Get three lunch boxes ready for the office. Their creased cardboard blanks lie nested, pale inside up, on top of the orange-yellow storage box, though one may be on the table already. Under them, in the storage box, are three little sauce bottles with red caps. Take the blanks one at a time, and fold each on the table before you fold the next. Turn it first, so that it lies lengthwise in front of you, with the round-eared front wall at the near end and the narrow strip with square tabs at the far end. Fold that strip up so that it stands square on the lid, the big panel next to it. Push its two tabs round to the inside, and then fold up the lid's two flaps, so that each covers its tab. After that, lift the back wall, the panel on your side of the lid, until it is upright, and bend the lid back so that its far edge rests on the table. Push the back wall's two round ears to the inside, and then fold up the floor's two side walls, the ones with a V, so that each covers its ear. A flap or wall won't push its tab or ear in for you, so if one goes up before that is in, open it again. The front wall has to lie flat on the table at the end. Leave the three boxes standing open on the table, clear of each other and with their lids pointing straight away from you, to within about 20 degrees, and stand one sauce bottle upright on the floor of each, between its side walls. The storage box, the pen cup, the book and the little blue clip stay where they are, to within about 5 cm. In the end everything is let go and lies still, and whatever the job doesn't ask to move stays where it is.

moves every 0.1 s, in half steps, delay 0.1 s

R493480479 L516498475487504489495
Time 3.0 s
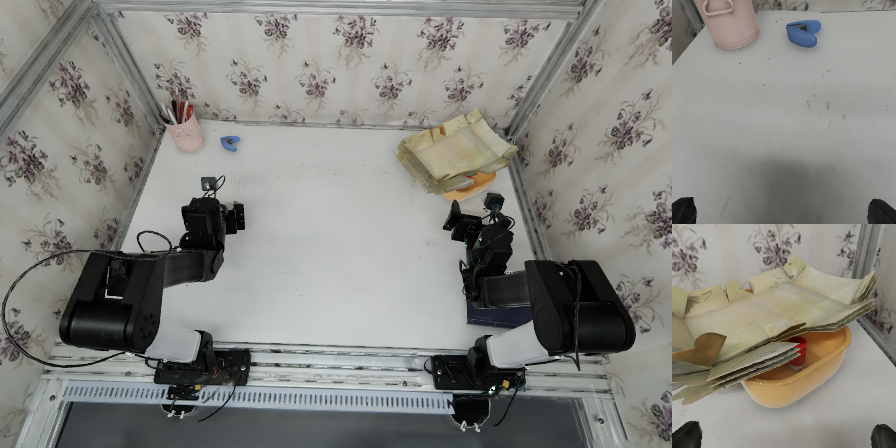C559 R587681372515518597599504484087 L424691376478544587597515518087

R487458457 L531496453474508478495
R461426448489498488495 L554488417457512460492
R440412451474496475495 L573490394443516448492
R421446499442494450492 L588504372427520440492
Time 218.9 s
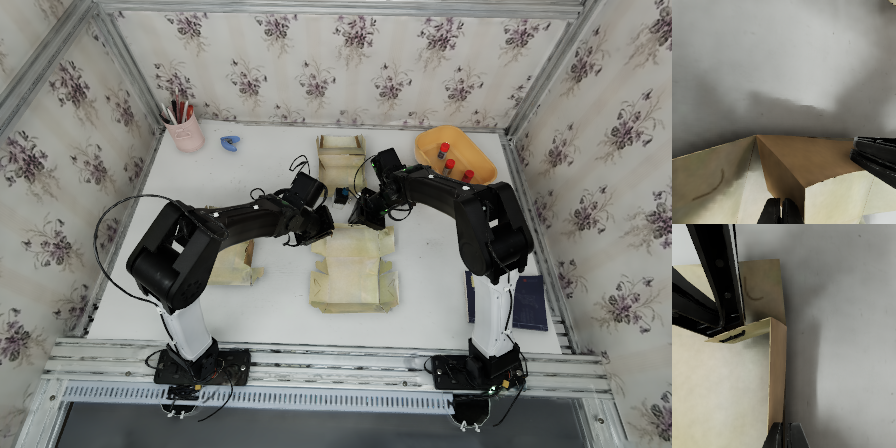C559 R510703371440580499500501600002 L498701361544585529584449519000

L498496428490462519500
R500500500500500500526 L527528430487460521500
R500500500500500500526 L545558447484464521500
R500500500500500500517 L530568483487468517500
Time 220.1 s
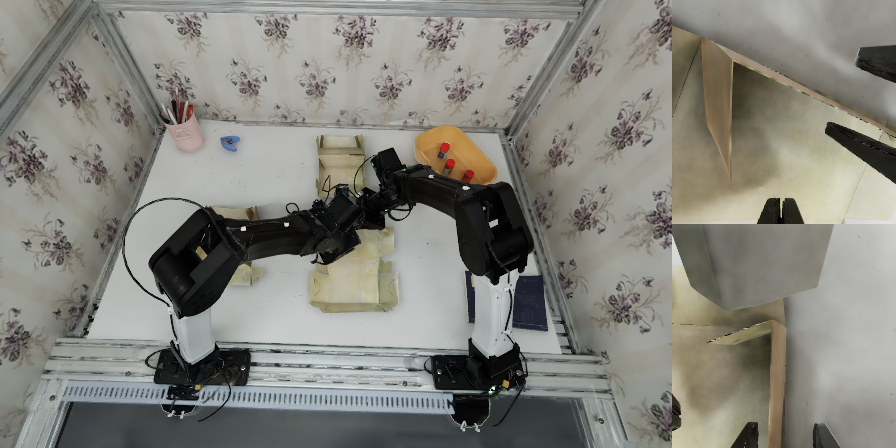C559 R510703371440580499500501600027 L510704353534588533582455535000

R521448497 L481540495494492510500
R546418499488524502500 L479540496494494510500
R567396501477548504500 L480540493494494510500
R587408508461588508495 L482536492495494507500
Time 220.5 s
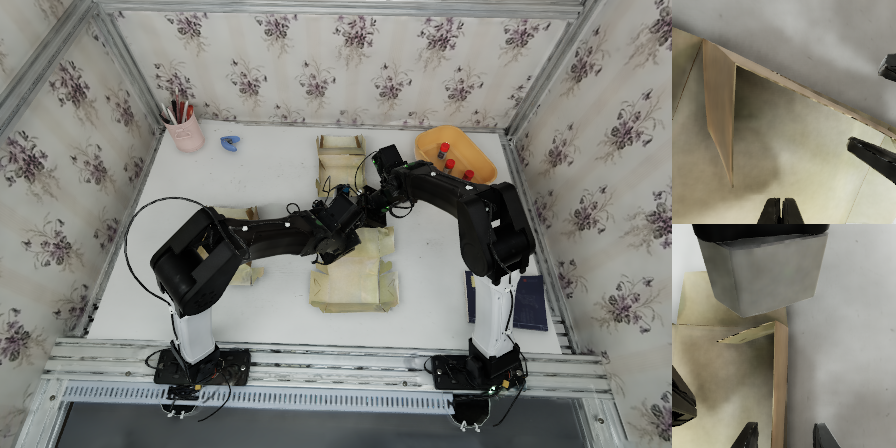C559 R512699371440580499503504600027 L510705353533588533582456536000

R591434510447616512495 L485522495496496505500
R588474505433632513492 L492510498
R585498512427642514492 L492510498
R588500521429648513492 L492510498
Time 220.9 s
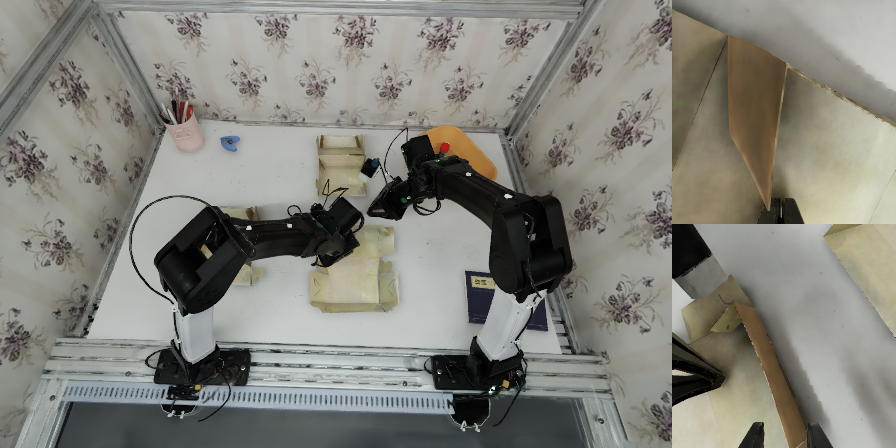C559 R524689372439578511551528582019 L509708353531589533582458538000

R592492528433652513492 L492510498
R581502521437650511494 L492510498
R570518511439648510495 L494510497
R542534492457608506495 L494510497
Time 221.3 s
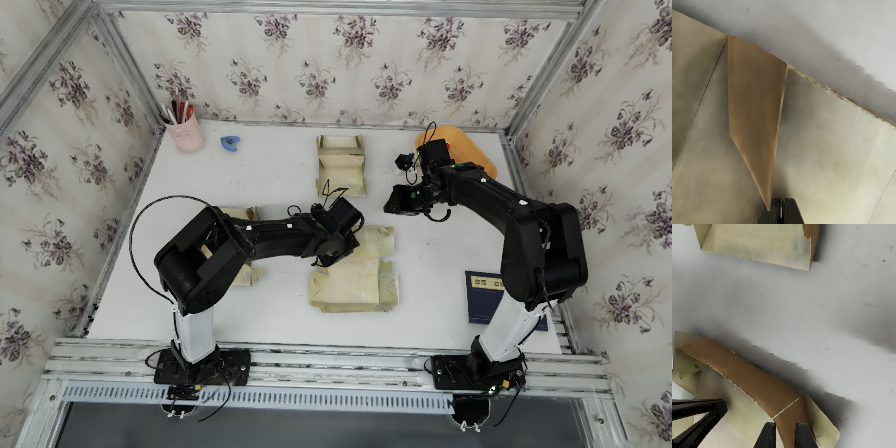C559 R535691373448583522585549517008 L509708353531589533582458538000

R519540485478570501495 L494510497
R508520491495538499500 L492510498
R505496504506522499500 L492510498
R509480516511516499500 L492510498
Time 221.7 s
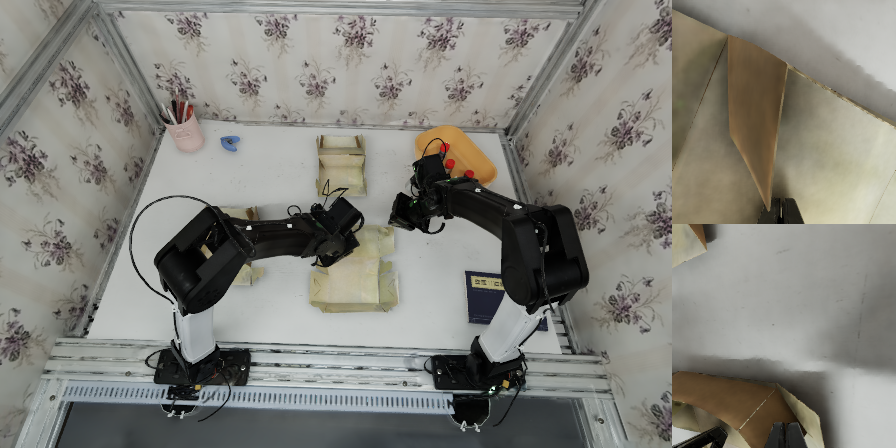C559 R537699369455587522585549479000 L509708353531589533582458538000

R513480515512512498500 L494510497
R514484508510508497500 L494510497
R515486505509506495500 L494510497
R506504494507506496500 L492510498
